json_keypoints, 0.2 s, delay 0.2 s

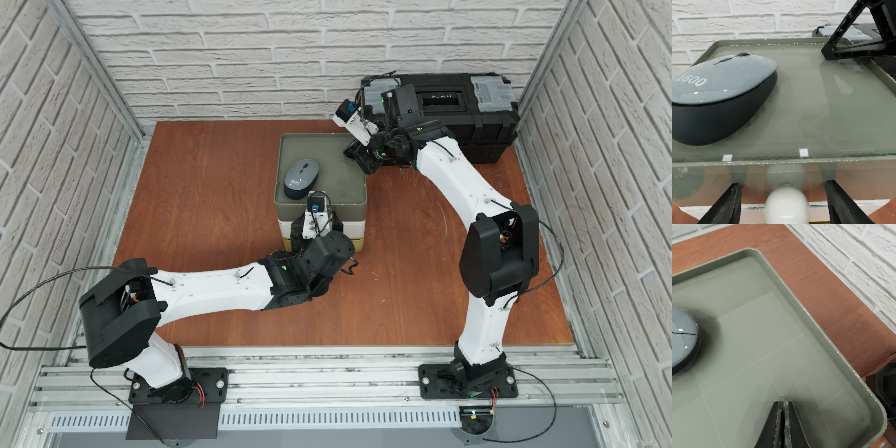R 454 -68 222, 42 63 -65, 84 -54 3, 0. L 303 1 188, 95 -4 -31, -5 -100 -1, 57. Camera -141 -39 908, 51 1 -86, -1 -100 -2
{"right": {"points": [403.0, -143.1, 300.8, 445.5, -62.5, 222.1, 462.3, -73.3, 222.6]}, "left": {"points": [189.4, 6.4, 225.3, 301.4, -37.1, 187.2, 305.1, 40.0, 188.0]}}

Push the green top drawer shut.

{"right": {"points": [402.1, -140.3, 291.5, 439.4, -59.1, 210.7, 456.4, -69.6, 210.5]}, "left": {"points": [194.5, 6.6, 222.3, 307.1, -35.6, 184.1, 309.8, 41.9, 185.1]}}
